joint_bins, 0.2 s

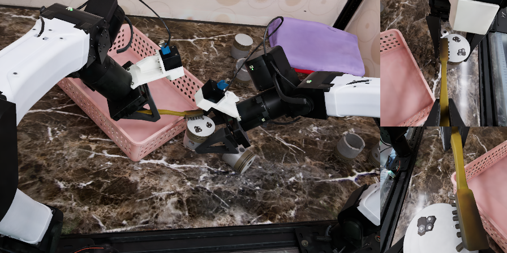R joints 42 81 47 -16 -38 -34, 189 4 129, -4 79 -61, 100 1 -5, 55. L joints -22 72 59 -57 40 50, 200 104 182, 0 -70 -72, -98 -13 13, 10. Camera -251 195 703, 61 -23 -76, -13 -97 19

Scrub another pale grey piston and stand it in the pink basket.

128 127 127 131 129 129 41 128 125 131 125 130 161 0
